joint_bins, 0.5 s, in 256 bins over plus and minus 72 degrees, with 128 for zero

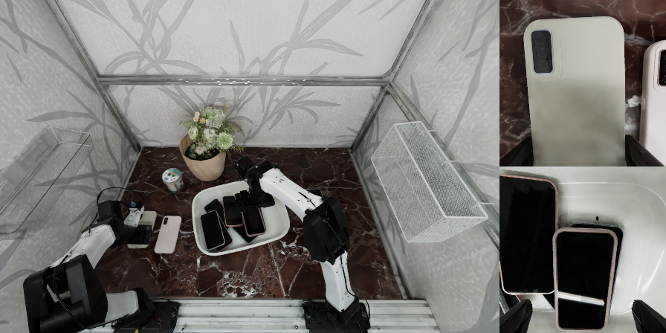R joints 37 121 104 -67 -3 23, 342 -38 92, 6 10 -99, 25 -97 -9, 88. L joints 24 79 38 -30 6 24, 254 395 32, 33 3 -94, -2 -100 -3, 76. Camera -60 -28 847, 62 0 -78, 0 -100 0

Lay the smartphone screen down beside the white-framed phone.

128 128 128 128 128 128 255 128 128 128 128 128 128 164
